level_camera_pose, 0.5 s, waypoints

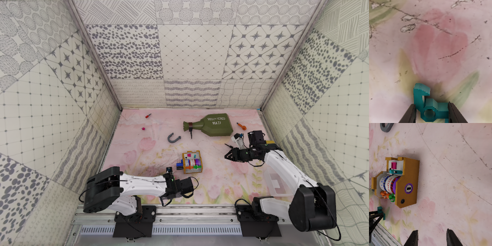R 245 756 378, -60 76 25, 80 58 17, 31. L -68 860 228, -5 96 27, 99 1 14, 35. Camera 882, 0 77 63, 100 0 0
R561689345440576525580558517031 L483715307495596527599501514035

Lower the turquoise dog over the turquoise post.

R561689345440576525580558517030 L484702309495596526599501514000
